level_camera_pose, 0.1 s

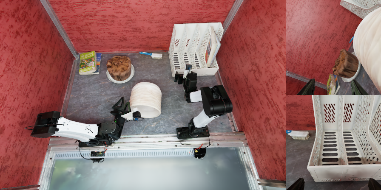R 276 843 615, 1 30 96, 100 -3 0, 89. L -103 729 340, 22 -2 98, 46 89 -9, 49. Camera 957, -1 89 46, 100 1 0
R569711404501530596600497500089 L474682335522498598546589491049

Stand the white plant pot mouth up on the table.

L481682329528498596528596494049
